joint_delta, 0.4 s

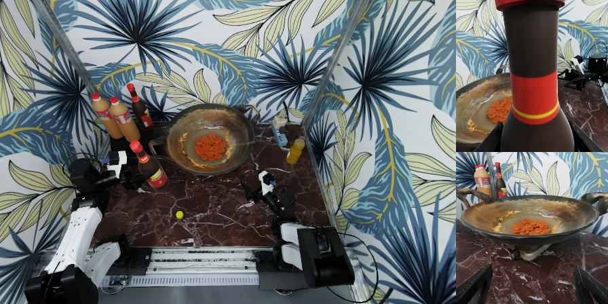R joints 5 70 2 67 -32 0, 284 -182 165, 78 62 -2, 62 -78 0, 86. L joints 14 49 30 16 78 7, 243 197 299, 45 -89 1, -89 -45 -6, 66. Camera -128 -67 902, 59 -2 -81, 2 -100 4

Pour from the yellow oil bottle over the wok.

R405599514591481500499 L606530517442507521459
